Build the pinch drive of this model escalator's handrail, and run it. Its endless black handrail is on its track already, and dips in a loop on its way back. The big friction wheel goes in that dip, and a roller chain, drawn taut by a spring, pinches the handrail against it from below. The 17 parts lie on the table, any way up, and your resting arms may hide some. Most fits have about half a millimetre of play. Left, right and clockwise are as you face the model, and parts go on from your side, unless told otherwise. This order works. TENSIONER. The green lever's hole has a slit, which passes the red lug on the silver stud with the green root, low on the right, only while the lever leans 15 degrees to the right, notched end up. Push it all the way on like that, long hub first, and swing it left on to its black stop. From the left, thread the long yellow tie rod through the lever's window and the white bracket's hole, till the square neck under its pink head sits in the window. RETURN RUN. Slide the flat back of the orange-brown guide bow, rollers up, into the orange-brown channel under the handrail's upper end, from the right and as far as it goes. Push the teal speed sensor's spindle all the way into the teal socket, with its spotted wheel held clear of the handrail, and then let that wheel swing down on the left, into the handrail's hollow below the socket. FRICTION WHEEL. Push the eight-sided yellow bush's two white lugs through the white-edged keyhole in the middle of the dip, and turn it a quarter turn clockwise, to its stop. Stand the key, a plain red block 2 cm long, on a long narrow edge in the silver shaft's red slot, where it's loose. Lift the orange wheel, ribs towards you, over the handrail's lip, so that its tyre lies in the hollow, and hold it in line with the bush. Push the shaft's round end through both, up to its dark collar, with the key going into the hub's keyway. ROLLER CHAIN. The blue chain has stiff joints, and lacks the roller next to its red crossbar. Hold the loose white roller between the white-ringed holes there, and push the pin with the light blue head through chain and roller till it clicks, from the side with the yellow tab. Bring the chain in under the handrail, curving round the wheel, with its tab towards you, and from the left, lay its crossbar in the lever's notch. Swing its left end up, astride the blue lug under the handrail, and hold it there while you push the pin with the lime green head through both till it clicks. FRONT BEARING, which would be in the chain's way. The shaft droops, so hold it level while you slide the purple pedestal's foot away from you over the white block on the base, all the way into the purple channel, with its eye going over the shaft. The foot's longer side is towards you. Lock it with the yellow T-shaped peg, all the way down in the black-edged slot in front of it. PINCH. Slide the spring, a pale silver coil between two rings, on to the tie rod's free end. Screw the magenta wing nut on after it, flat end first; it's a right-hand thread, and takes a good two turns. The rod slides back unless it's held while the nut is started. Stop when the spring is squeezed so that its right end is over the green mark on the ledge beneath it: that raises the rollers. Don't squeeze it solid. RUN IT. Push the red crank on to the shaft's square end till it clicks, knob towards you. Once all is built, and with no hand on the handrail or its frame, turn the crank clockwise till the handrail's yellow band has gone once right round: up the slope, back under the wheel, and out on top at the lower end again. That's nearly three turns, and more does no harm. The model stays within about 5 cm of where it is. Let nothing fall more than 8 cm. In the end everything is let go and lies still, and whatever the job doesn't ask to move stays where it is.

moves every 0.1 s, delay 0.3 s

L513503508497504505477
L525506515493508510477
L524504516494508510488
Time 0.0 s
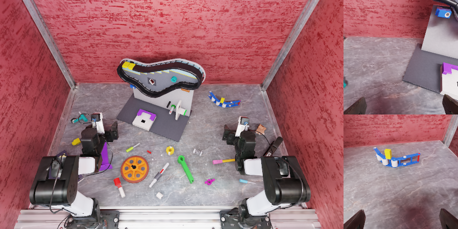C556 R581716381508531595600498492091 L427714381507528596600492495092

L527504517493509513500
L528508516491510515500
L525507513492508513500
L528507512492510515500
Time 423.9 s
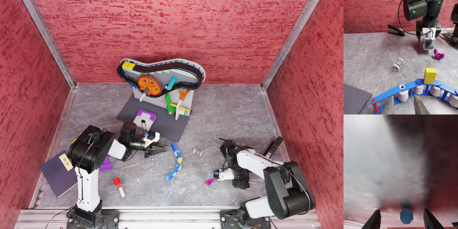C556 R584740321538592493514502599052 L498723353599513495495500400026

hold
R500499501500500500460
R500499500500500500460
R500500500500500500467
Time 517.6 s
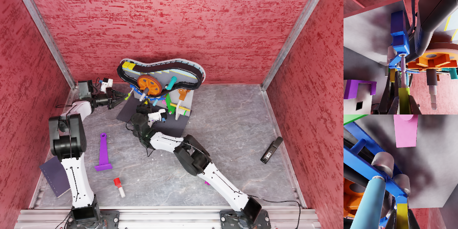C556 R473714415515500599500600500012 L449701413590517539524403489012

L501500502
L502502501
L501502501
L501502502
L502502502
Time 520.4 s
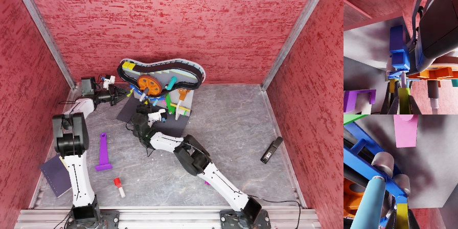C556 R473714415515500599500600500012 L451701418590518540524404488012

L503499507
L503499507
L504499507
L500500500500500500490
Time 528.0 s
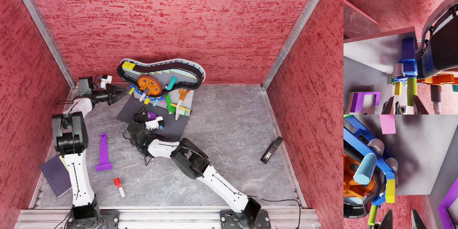C556 R469720404513502599503600498015 L446703421589518542524403492024

R516461496505496506500 L502482496503501500500
R512468496504495504500 L503482496503501500500
R510475494503495503500 L503483496503501500500
R511478493503495501500 L503485496503501500500
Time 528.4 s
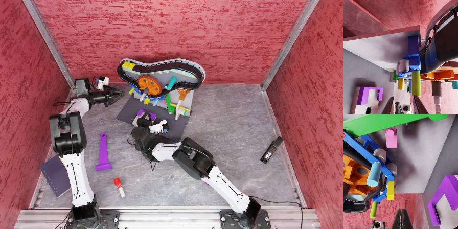C556 R475718399510503599506600496000 L443704419589519543524403493024

R509476495503496502500 L503488497
R507474500504498503500 L503493498
R506475504504499503500 L502498499
R506477506503499503500 L501502500
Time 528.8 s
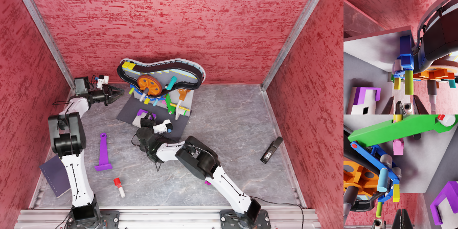C556 R478716398506503600506600496000 L443701419589518543524403492024

R506478507503499503500
R506478506503499503500
R504478505503499503500
R503478503503499503500
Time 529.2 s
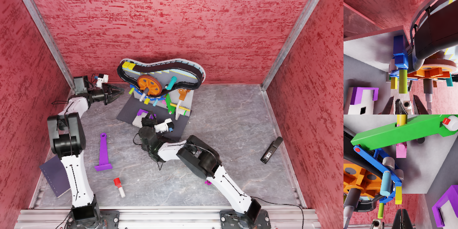C556 R479715398505503600506600497000 L443699418589517543524403490024

R502478501503500503500
R502478500503500503500
R502478500503500503500
R502478500503500503500
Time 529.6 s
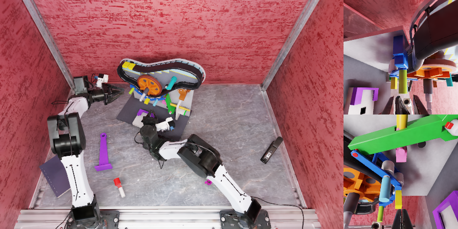C556 R480715400504503600506600497000 L443699418589517543524403489024

R502480500503500503500
R502485500502500502500
R502494500
R501503500
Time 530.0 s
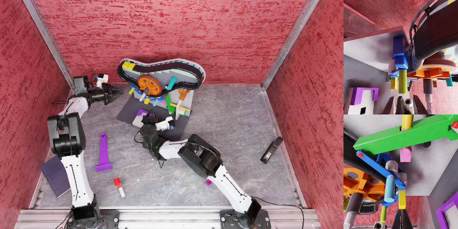C556 R480713400504502600505600498000 L443699419589517543524403490024

R501506500
R500506499
R500506499
R500504500
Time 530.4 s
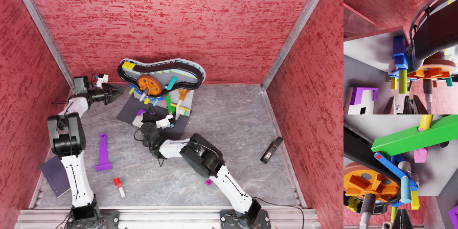C556 R480708400505500600502600500000 L443699419589517543524403490024

R500504500
R500503500
R500503500
R500503500
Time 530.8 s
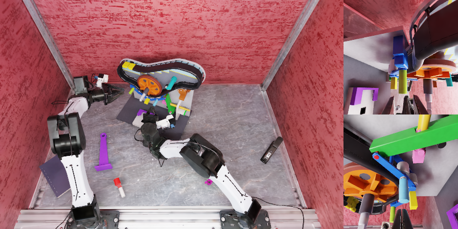C556 R481709400504500600503600500000 L443699419589517543524403490024

R500503500
R500503500
R500503500
R500503500
R500503500
R500503500
R500503500
R500503500
R501503502
R502503503
R503503504
R503503505
R503503504
R501503503
R500503503
R500503502
R500503502
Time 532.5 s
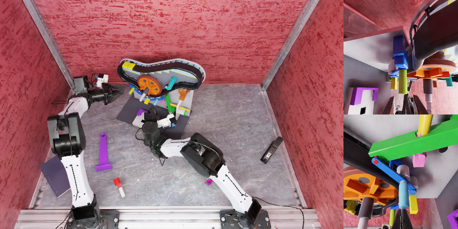C556 R482709402505500600503600500000 L443699419589517543524403490024

R500503502
R500503502
R500503502
R500503502
R500503502
R500502502
R499502502
R499500502
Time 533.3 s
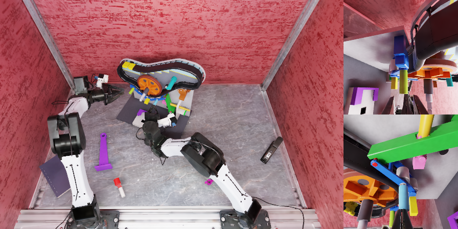C556 R482709402504500600503600499000 L443699419589517543524403490024

R499498502
R500496503
R501496503
R502498503
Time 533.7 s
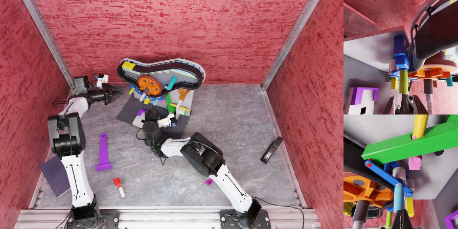C556 R482711403504501600504600499000 L443699419589517543524403490024

R503499503
R504498504
R505498504501501500500
R506498505
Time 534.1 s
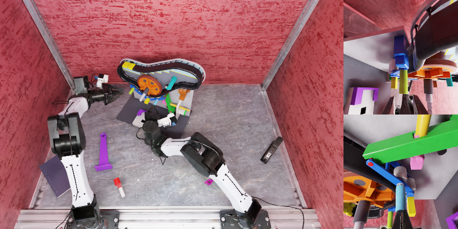C556 R482710403504501600503600499000 L443699419589517543524403490024

R506498504
R505498504501502500500
R504498503
R505498504
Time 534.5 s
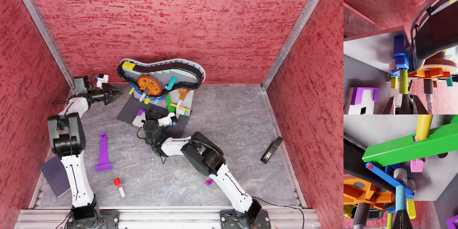C556 R483710404504501600504600499000 L443699419589517543524403490024

R506498504
R507498505501502501500
R508498507
R509498508501503501500
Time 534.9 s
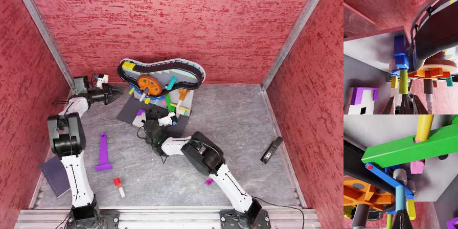C556 R483710404504501600504600499000 L443699419589517543524403490024

R510497509501503501500
R510498508501503501500
R510498509
R510498508
R510498508
R511498508
R511498508
R510498508
R510498508
R510497508
R500500500500500500500
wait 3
R494499488
R487498474
R485498470500499500500
R479501463499498495540
R471501457498497491540
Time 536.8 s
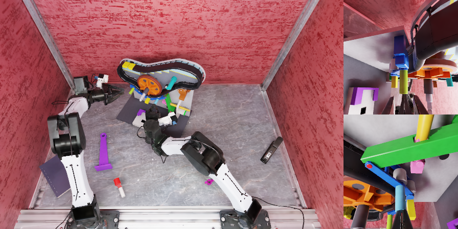C556 R483710405505501600504600499000 L443699419589517543524403490024

R473497461498497490540
R474498463497496485523
R475499465496496480515
R486494475495496477500
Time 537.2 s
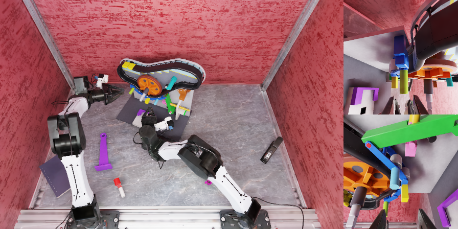C556 R477712397503502600509600498043 L443699419589517543524403490024

R494488483496495475500
R503479490496493475500
R506474492496491475500
R510473495496489476500
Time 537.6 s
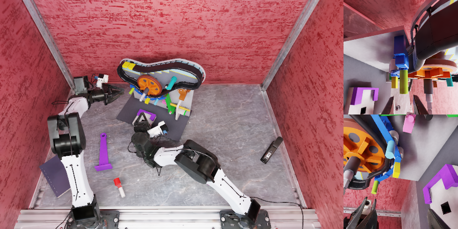C556 R471716390499507600528596494061 L443699419589517543524403490024

R512477496496488475500
R515482495496487475500
R515484493495486475500
R517485491495485475500
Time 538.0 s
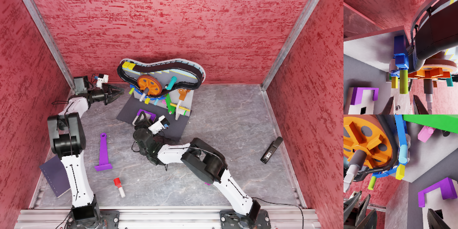C556 R474711390494512599551586493061 L443699419589517543524403490024

R518484489495484476500
R520485487495483476500
R522487486495483477500
R523490483495482477500
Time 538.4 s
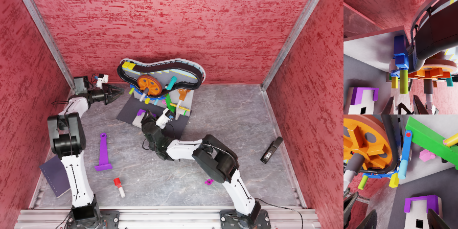C556 R482709392488520597571570495061 L443699419589517543524403490024

R525492480495481478500
R526494476495480478500
R527495474495480479500
R527497471495479480500
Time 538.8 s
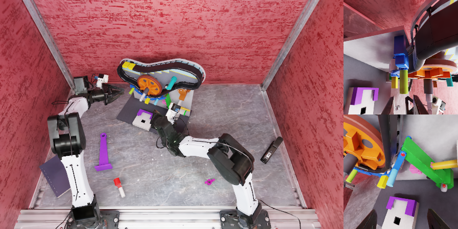C556 R492707392481530594586552501061 L443699419589517543524403490024

R528499468495478481500
R528502464495477482500
R527504462495477483500
R516503469497481488500
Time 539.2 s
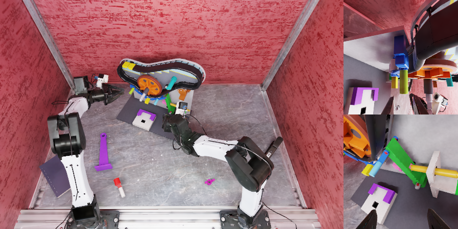C556 R503707388474540588594533513061 L443699419589517543524403490024

R514505467497481489500
R516507465497480489500
R516507466497482490500
R517505465498482491500
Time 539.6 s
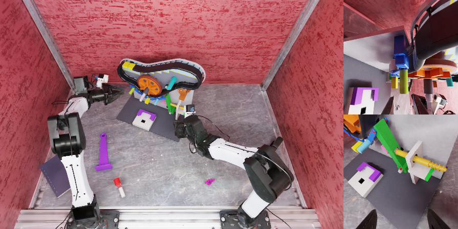C556 R514709381467550580594519528061 L443699419589517543524403490024

R516507462498480492500
R515509463497481493500
R515511461497480493500
R514512459497479493500
